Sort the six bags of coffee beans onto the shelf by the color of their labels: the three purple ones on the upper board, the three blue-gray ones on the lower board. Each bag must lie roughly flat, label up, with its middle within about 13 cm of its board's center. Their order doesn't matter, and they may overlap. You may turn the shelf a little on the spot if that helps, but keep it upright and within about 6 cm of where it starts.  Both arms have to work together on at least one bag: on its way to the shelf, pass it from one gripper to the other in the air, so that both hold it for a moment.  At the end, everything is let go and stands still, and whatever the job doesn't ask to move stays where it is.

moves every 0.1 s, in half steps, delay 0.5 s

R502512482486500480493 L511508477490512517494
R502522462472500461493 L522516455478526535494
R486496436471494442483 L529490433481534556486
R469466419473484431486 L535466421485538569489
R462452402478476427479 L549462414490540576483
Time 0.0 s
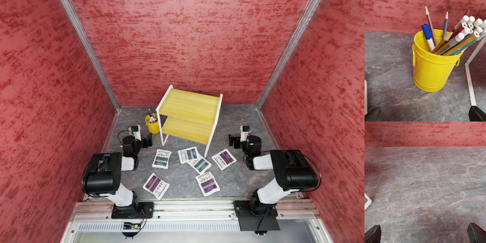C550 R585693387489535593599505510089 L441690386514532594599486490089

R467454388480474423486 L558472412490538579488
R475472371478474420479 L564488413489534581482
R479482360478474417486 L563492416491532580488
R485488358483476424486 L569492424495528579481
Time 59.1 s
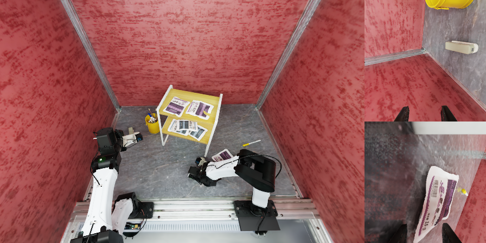C550 R554712344547559565536420547034 L421657362481550585511587452032

R496492501512496496487
R495492496514498495500
R495484493514498492500
R494476495515498490500
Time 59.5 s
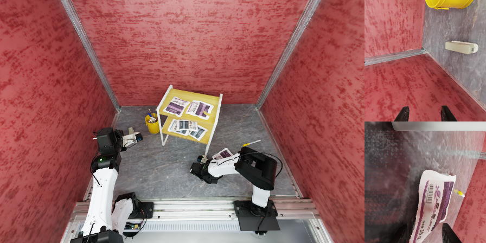C550 R557713347549558566534418547014 L421657362481550585511587452032

R497456495513498491500
R497440495511500492498
R499434491508498494498
R496428491508498497498
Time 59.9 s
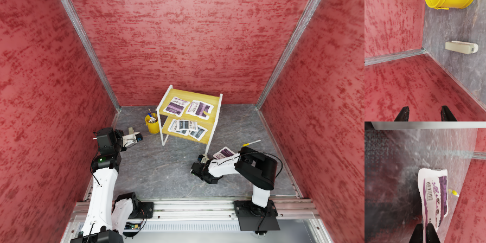C550 R557711348550553569531415542003 L421657362481550585511587452032

R500442493508498497498
R502462496507498495498
R504478499507498495498
R503484500505498497498
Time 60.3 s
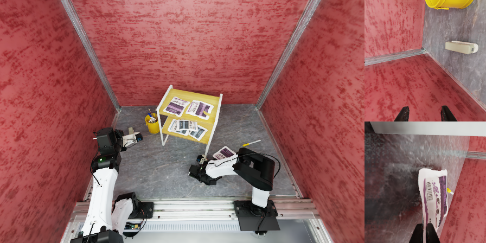C550 R556704346551549570529413540003 L421657362481550585511587452032

R500486503506496498498
R500486503506496498499
R497488502506496501499
R498490501
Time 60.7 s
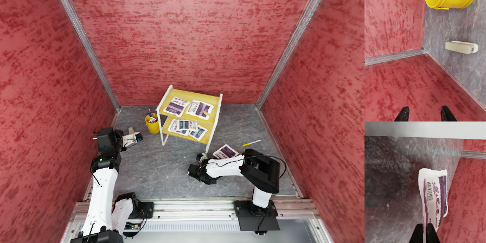C550 R556700345552549570529413539003 L421657362481550585511587452032

R500494500
hold
R504502499
R504504499
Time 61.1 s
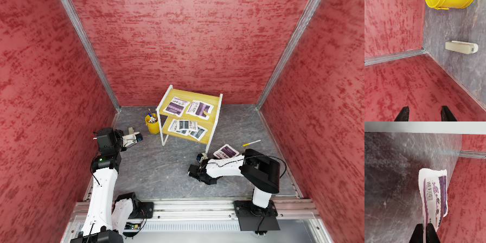C550 R555699346552547571528412538003 L421657362481550585511587452032

R502504499
hold
hold
hold
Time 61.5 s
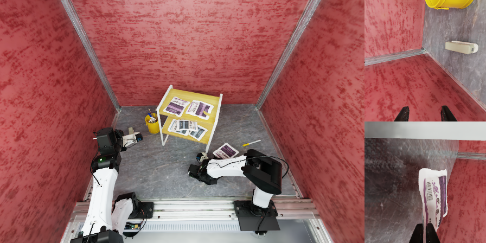C550 R555698346551546572528411537003 L421657362481550585511587452032

R513468501497492490499
R527434503495482479499
R544386500496474481499
R556358499498472484499
R555350495497470490499
R553358495493470490499
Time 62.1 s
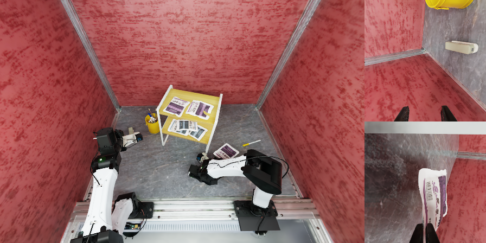C550 R556698346551546573527411538002 L421657362481550585511587452032

R541362495493468490499
R526356499494466495499
R509350499497464500499
R498350497497462502499
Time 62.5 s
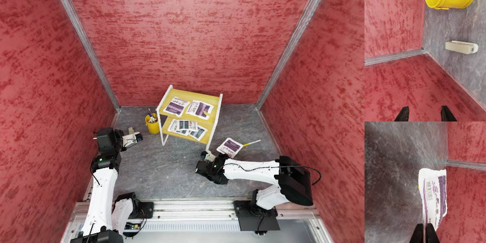C550 R561677345539545580523411539002 L421657362481550585511587452032

R476350500499462506499
R456348504501460509499
R417356515504460512499
R384364526506460515499
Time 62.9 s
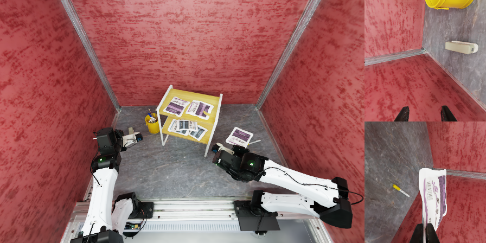C550 R568648344524543587519410540002 L421657362481550585511587452032

R351400539505464514499
R325430548503468510499
R313466554500470507499
R311480558499474508499
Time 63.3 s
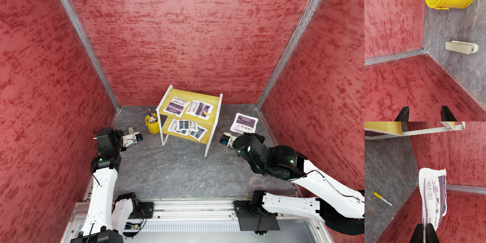C550 R565625343508540591519410538002 L421657362481550585511587452032

R320488561501480512499
R320490564500482514499
R333508569502484516499
R347520572502484516499
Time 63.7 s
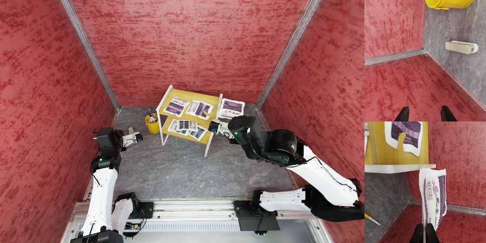C550 R543613351496540592512409540002 L421657362481550585511587452032

R396532564503488515499
R431528559506490518499
R463522548506494518499
R476518542504498517499
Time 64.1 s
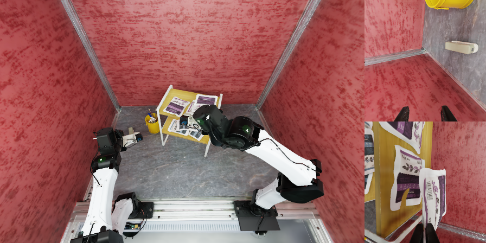C550 R516616362491542590507410542002 L421657362481550585511587452032

R482508527502496513499
R488508521500496510499
R492496520499496508525
R495488521496496508525
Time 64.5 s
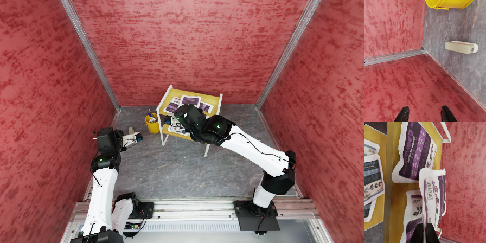C550 R508625369490543590504410543002 L421657362481550585511587452032

R498482518498500511517
R496478518502504516500
R494488502502506513500
R499494488501508512500
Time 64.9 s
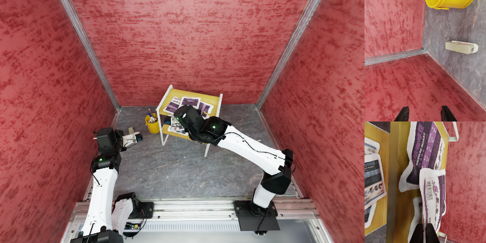C550 R508627370491542590504410543009 L421657362481550585511587451032

R509490464501508509540
R514484444500508507540
R518470411501506509540
R525464389500504507525
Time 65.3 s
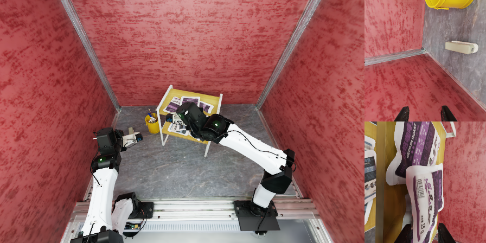C550 R510625371492543590506410543026 L421657362481550585511587451032

R521454395503502510514
R517446407505502514500
R504452436503500518500
R489460454500496517500
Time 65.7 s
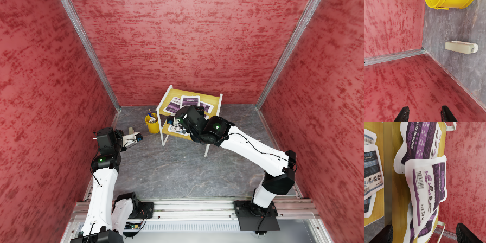C550 R512624364496543590505410543075 L421657362481550585511587451032

R487478478499498516500
R486492490498500511500
R486504500499502508500
R484504502499502508500
